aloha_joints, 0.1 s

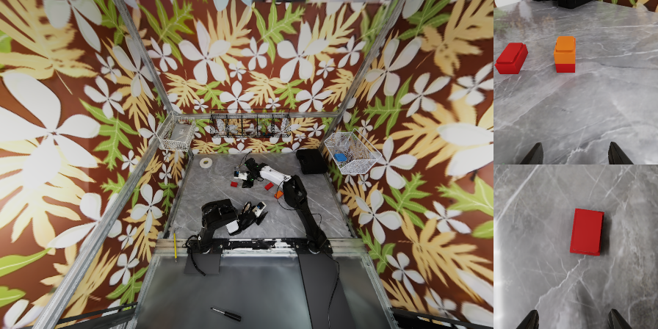R joints 38 137 115 -44 -21 -40, 391 91 60, 6 51 -86, 99 -11 1, 53. L joints -65 111 22 70 -15 -3, 202 -39 46, 60 -72 -35, -77 -64 0, 51. Camera -138 52 922, 64 2 -77, 0 -100 -2
[-1.142, 1.944, 0.376, 1.218, -0.269, -0.056, 0.54, 0.668, 2.386, 2.004, -0.770, -0.360, -0.706, 0.57]

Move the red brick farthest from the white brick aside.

[-1.142, 1.944, 0.376, 1.218, -0.269, -0.056, 0.55, 0.679, 2.364, 1.921, -0.598, -0.387, -0.593, 0.58]
